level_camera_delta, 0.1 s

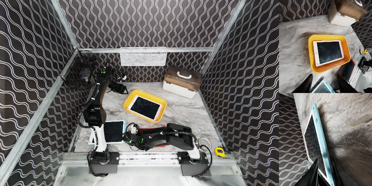R -127 873 280, -65 63 43, 60 77 -21, 35. L -124 665 552, 54 83 15, 74 -38 -55, 61. Camera 897, -1 77 63, 100 1 0

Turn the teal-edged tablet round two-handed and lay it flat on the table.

R514484491478494489501 L499513513501497505498
